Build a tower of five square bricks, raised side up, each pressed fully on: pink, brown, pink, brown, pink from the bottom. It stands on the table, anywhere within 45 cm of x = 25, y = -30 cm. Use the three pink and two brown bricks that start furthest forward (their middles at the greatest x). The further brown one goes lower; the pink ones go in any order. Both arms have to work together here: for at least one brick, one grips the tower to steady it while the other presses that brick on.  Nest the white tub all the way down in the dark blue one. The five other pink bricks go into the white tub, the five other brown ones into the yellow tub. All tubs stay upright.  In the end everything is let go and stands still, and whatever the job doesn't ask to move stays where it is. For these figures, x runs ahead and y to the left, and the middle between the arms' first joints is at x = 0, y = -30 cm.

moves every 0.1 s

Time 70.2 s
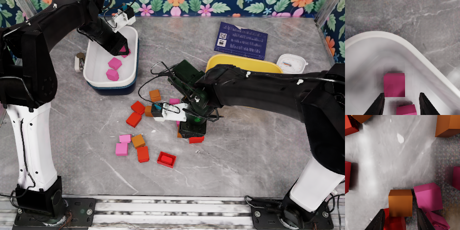C561 R502669332477597502512501599044 L452657404533590529570497429049

R499517497 L499447478501488501500
R499509497 L499451461501481502500
R501506496 L502465432499476503500
R503505495 L505472422499472503500
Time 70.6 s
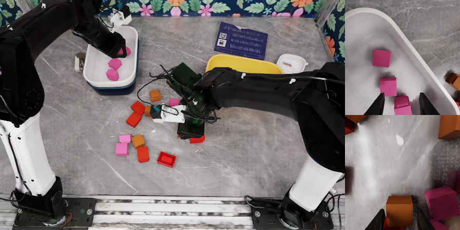C561 R501671333476597502511501599044 L452649388527592528581495441049

R503506495 L503481417498470504500
R504505495 L500486419498467504500
R504505495 L498489419498466505500
R503504496 L496492417497465505500
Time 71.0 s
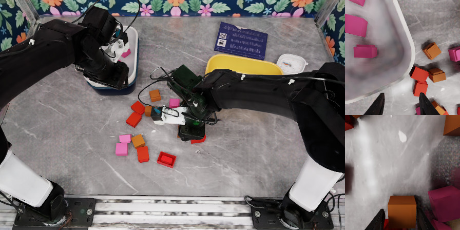C561 R502672331477597501511501599044 L455648358515595526593495464049

R501501498500500500460 L495492416497465505500
R500499500500500500460 L494494415497464505500
R503491497499500498470 L496498420498467504500
R507483494497500497470 L497502426499470503500
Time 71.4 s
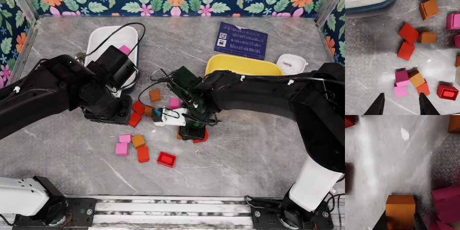C561 R503673331478597500511502599031 L459648330507597524599496488049

R507463496497501497470 L496518448500477502500
R505443500499502499490 L496530466501483502500
R506436519503511504490 L491533485502489503500
R512440534505519506490 L491527496503494503500
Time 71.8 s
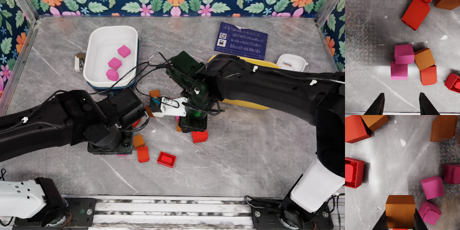C561 R503658333476597503514501599031 L457659316501598519600499501049

R529461554505532507490 L494513504505497502500
R539475569505541508490 L497503506505498502500
R546483576506546509490 L497497506505499502500
R544482581508547511490 L496496505505500502500
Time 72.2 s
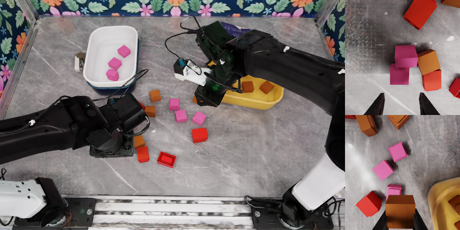C561 R516652352474595516552499586031 L457662316501598520600499503049

R542481585510547511490 L495496504504500502500
R541483589511547511490 L495496504504500503500
R536496581510541510490 L495496503503500502500
R531506571510535509490 L496496502
